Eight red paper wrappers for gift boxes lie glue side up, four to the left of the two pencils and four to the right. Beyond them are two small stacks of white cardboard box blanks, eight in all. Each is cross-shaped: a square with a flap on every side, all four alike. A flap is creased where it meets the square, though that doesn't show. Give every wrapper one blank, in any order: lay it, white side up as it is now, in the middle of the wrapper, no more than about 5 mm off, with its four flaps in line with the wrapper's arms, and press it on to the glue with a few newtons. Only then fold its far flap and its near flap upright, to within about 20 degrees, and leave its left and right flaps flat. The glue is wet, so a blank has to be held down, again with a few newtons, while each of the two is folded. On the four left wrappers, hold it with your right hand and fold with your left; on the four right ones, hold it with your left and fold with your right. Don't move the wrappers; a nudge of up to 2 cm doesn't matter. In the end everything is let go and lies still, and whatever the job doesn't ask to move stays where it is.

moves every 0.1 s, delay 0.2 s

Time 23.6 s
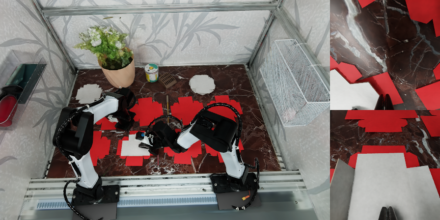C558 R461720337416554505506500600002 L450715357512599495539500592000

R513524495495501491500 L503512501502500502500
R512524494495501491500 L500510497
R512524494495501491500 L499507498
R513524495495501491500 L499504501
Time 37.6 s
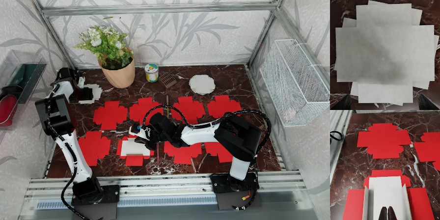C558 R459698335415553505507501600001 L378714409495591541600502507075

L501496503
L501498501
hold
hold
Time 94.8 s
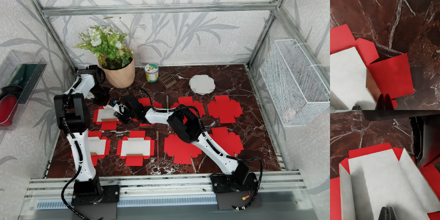C558 R423719384418551526530500595002 L413714397509599509524489596000

R510393506509502516500 L498471515513500501500
R521411512506506514500 L498468516514500501500
R530430518503509511500 L498471515513500501500
R543448524499514507514 L501484504509504501500
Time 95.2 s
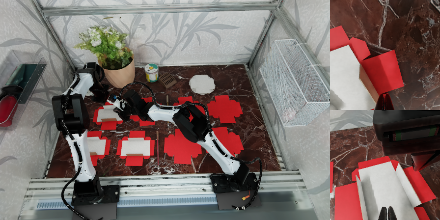C558 R427704383416547528531499595002 L413707400508598517524481595000

R551456528498518506514 L503496495505507500500
R562457532496522504523 L506503482502514500500
R568456534496524503516 L509503476502520500500
R575455538495527502524 L513502468503528499500
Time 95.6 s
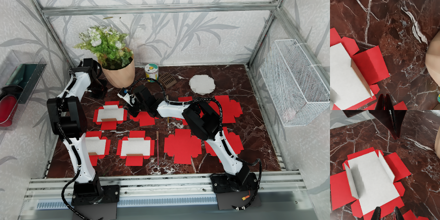C558 R442703387422553535543505590018 L413700401508596527526472592000

R581459539494529501516 L515500462505534499500
R586465539493530500523 L516499456506540499500
R590471538492531498516 L517500452506544499500
R592476537491531497524 L518501451507546498500
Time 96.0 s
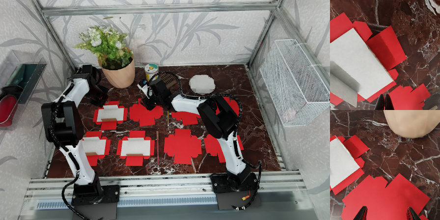C558 R468701397438563547567510574048 L417700389515596525547471583000

R592479536490531496516 L519502450506547498500
R591483534490530496508 L517503457505542498500
R589484534491529496500 L514503463504536498500
R582484536493527496500 L509504476503525498500
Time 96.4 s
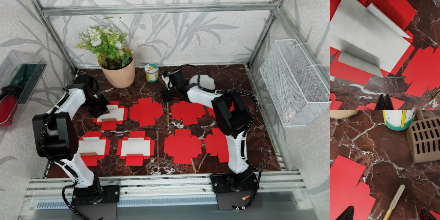C558 R499704407462576552588512547075 L422699373526594521576466556000

R578489536494526495500 L505506484501516498500
R570499533493524495500 L503506492500509498500
R566508527492522494500 L502506494499506498500
R556508523494519495500 L502506494498504498500
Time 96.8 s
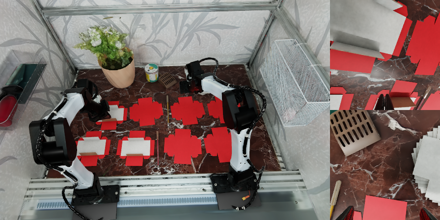C558 R527705417483585550598509518075 L425698367531593518586464536000

R548503522496516496500 L502506495498503498500
R534497520500512497500 L501506495498502499500
R524493519503509498500 L501505496
R512490516505506499500 L501504498
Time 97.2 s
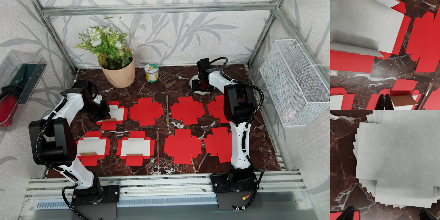C558 R545714422497592540600504498075 L425699366532593517587463533000

R505486516506503500500 L500502500
R502482517507502500500 L500502500
R501480518508502501500 L500502500
R501479518509502501500
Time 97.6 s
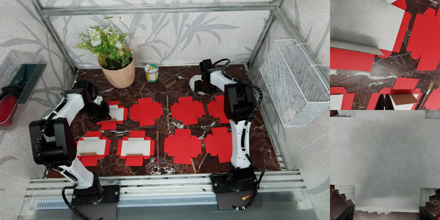C558 R549718421501593536600501493075 L425699366533593516587463533000

R501479518509502501500
R501479518509502501500
R501480517508502501500
R501483514507501501500
R501489509505501500500
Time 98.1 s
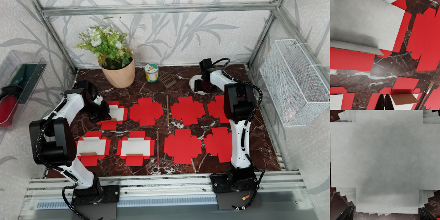C558 R549716423501592538600502493075 L425699366533593516587463533000

R500493504
R500495501
R499495500
R499496500
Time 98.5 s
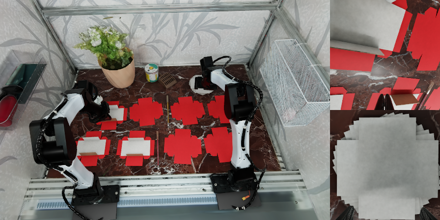C558 R550714426502591542600502491075 L425700366533593516587463533000

R499496499
R499496499
R499496499
R499497499
R499498499
hold
R500501499
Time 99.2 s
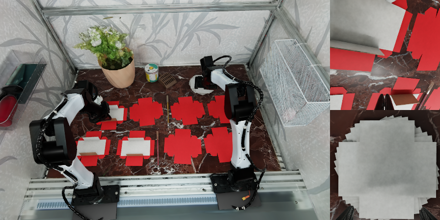C558 R550713426502590543600502491075 L425700366533593516587463533000

R500502499
R500502499
R500502499
R500502499
R500502499
R500502499
R500504498
R499505498498499500500
R498508498
R496510498498499499500
R496511497
R496512497498498499500
R496512497497498499500
R497512498
R497511498
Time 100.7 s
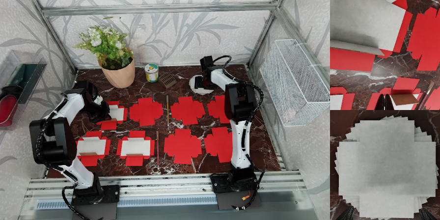C558 R550713426502590543600502491075 L425700366533593516587463533000

R497511499
R497511498
R497511498
R498510499
R499510499
R500508499
R500503500
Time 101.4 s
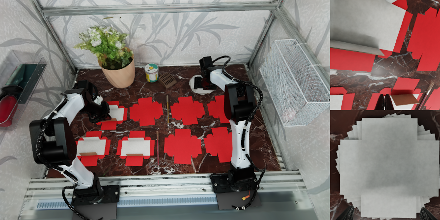C558 R549714426502591542600502492075 L425700366533593516587463533000

R500498501
R499497502
R500498501
hold
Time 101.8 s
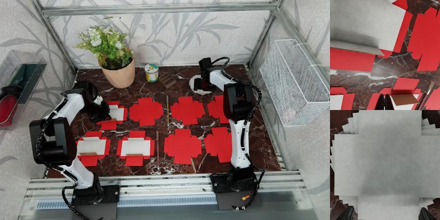C558 R549716425502591541600501493075 L425700366533593516587464533000

hold
hold
R500501500500500500513
R500503499500500500513
R500506499499500500508
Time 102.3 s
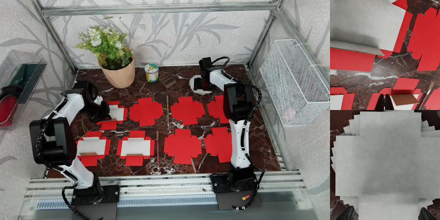C558 R549716425502591541600501493078 L425700366533593516587464533000

R500509498
R500510498
R500512498498500500500
R500514497
R500514497
R500512497498500500500
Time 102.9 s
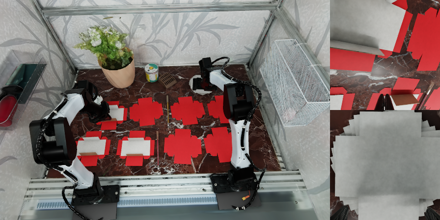C558 R549716426502591541600501493088 L425700366533593516587464533000

R500510497
R500510497
R500509497
R500509497
R500509497
R500509497
R500509497
R500506498
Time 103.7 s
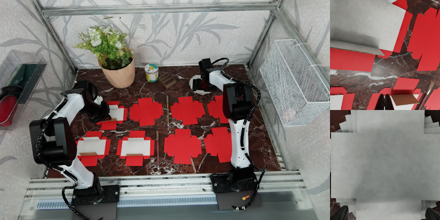C558 R549718425502592540600501493088 L425700366533593516587464533000

R500502500
hold
hold
R500502500
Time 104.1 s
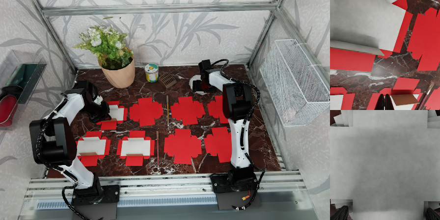C558 R549720425503592539600500493088 L425700366533593516587464533000

R500503499499500500500
R500503499
R500503499
R500502499
R500502499
R500502499
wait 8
R500500499499500500487
R500500499499500500487
R499500500500500500492
hold
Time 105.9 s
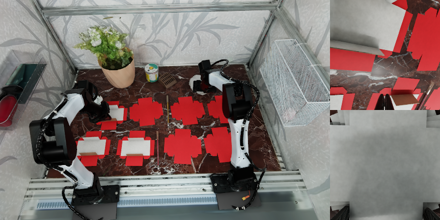C558 R550720425504592538600499492081 L425700366533593516587464533000

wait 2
R499500500500500501506
hold
R499494500
R499488500
R499475500
R499463500501500500500
R497452500
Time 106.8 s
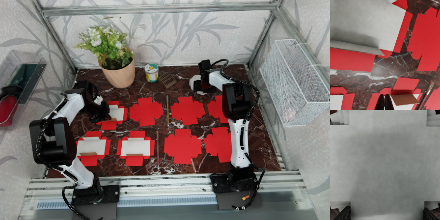C558 R550720424503593537600499492079 L425700366533593516587464533000

R494443501505500500500
R483444494506500500500
R473444488507499500500
R458452480507499500500
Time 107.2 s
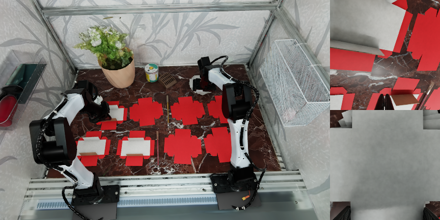C558 R547716422502594533600500494079 L425700366533593516587464533000

R449463474506499500500
R442475466505499499500
R438481463504500499500
R435481462505501499500
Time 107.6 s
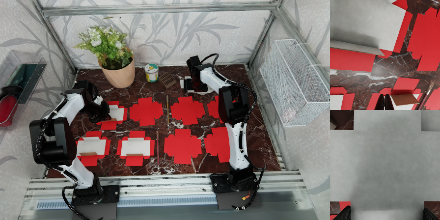C558 R531709415499594534600501501079 L425700366533593516587464533000

R432477463506502500500
R433477464506502501500
R434478465506503501500
R436479470506503501500
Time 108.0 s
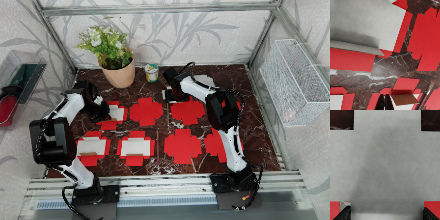C558 R506711398497595530600500509079 L425700366533593516587464533000

R439485474506504500500
R449493476504504499500
R458496478503504498500
R471498486504505498500
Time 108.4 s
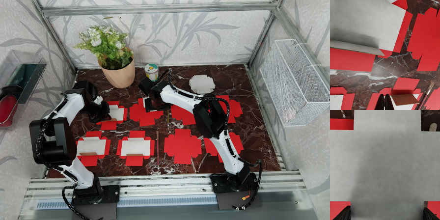C558 R481708384493595531599502515079 L425700366533593516587464533000

R480499493505505499500
R494501502505505499500
R501502508505505499500
R503498512506505500500
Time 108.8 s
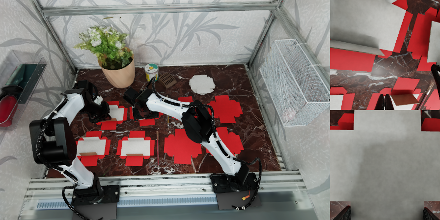C558 R468713375494595529599501517079 L425700366533593516587464533000

R503496513507505500500
R504495513507504500500
R505494513506504500500
R505494512506504500500
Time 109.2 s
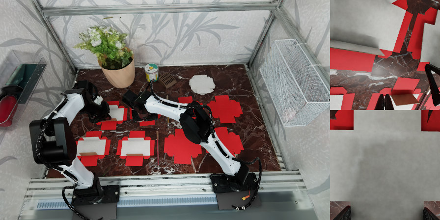C558 R467715375494596529599501515079 L425700366533593516587464533000

R505492512506504500500
R505492511506504499500
R505492512506503499500
R504492510505503500500
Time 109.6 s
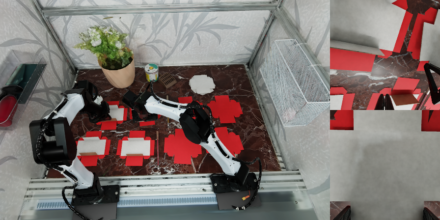C558 R467715375494595529599501515079 L425700366533593516587464533000

R503493508504502500500
R502494506503502500500
R501494504
R500494502
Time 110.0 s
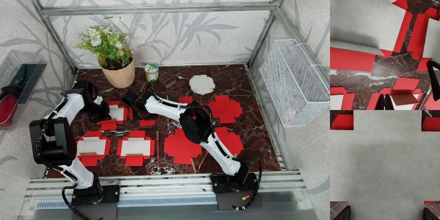C558 R468715377496594533599499513079 L425700366533593516587464533000

R499495500
R499495500
R499495500
R499495500
R499495500
R499495500
R499495500
R499496500
R499496500
R499496500
R499496500
R499496500
R499497500
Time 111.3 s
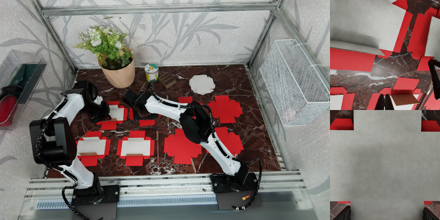C558 R469715378497594534599499512079 L425700366533593516587464533000

R499498500
hold
hold
hold
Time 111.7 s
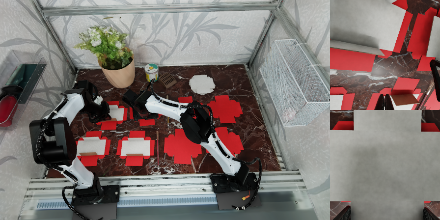C558 R469714378497594535599499512079 L425700366533593516587464533000

hold
R500502499499500499500
R500504499500501498500
R500509499
R501516498499501497500
R502521498499501497500
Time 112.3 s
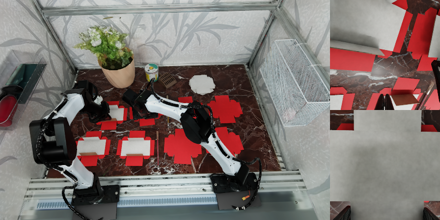C558 R468712378496594535599500512079 L425700366533593516587464533000

R502524498499501497500
R508527490492500494500
R514531481486499491500
R514530481482499491500
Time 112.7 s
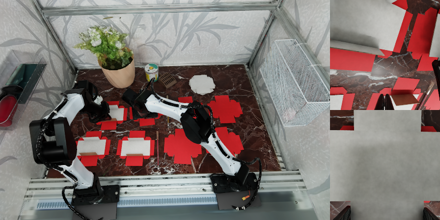C558 R468712378496593535599500511079 L425700366533593516587464533000

R511530486481499492500
R506529494483500494500
R503529499485499495500
R502530498488499496500
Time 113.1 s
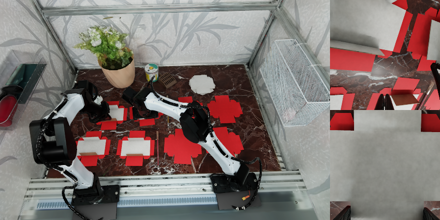C558 R469713377498597526599499511079 L425700366533593516587464533000

R502531495490498495500
R505531491491498494500
R505529491493498494500
R506528491493498495500
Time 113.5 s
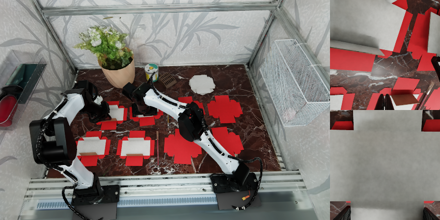C558 R467713379497598520600502509079 L425700366533593516587464533000

R506527491494498495500
R506528491494498495500
R506528491494498495500
R505525493495498495500
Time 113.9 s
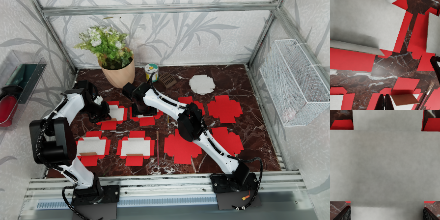C558 R467714379497598519600501510079 L425700366533593516587464533000

R504520495496499496500
R503512497498499497500
R501502499
R500498500
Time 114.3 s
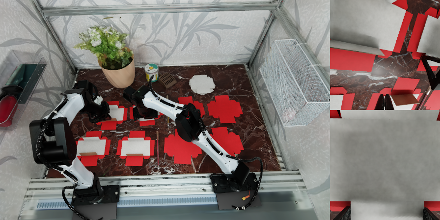C558 R468720377501599515599498511079 L425700366533593516587464533000

R500498500
hold
R500498500
hold
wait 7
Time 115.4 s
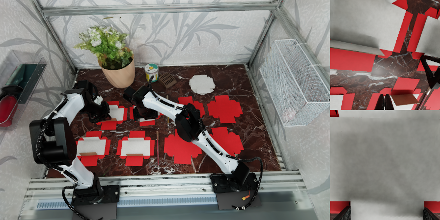C558 R468721377501599514599497512079 L425700366533593516587464533000

hold
hold
R499499501
R499499501500501501514
R499499501500501501512
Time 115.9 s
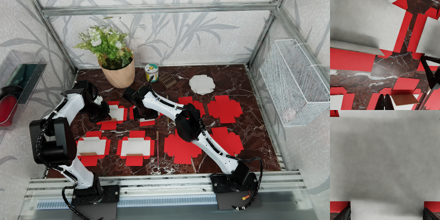C558 R469721377501599514599497512079 L425700366533593516587464533000

R499499501501501501509
hold
hold
hold
